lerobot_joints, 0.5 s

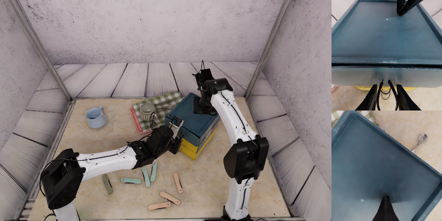R joints 14 110 117 -75 6 16, 432 -227 237, 39 -3 -92, -8 -100 0, 0. L joints -56 105 72 3 -14 -9, 337 -112 185, 69 -55 -47, -63 -78 0, 27. Camera -133 -57 890, 66 0 -75, -1 -100 -1
{"right_j1.pos": 13.8, "right_j2.pos": 109.8, "right_j3.pos": 116.6, "right_j4.pos": -74.7, "right_j5.pos": 6.3, "right_j6.pos": 15.7, "right_grip.pos": 0, "left_j1.pos": -55.9, "left_j2.pos": 104.8, "left_j3.pos": 71.7, "left_j4.pos": 3.5, "left_j5.pos": -14.4, "left_j6.pos": -9.0, "left_grip.pos": 28}

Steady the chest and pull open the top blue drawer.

{"right_j1.pos": 13.7, "right_j2.pos": 110.7, "right_j3.pos": 115.6, "right_j4.pos": -74.9, "right_j5.pos": 6.3, "right_j6.pos": 15.7, "right_grip.pos": 0, "left_j1.pos": -61.3, "left_j2.pos": 84.1, "left_j3.pos": 50.2, "left_j4.pos": 2.5, "left_j5.pos": -20.0, "left_j6.pos": -12.5, "left_grip.pos": 23}
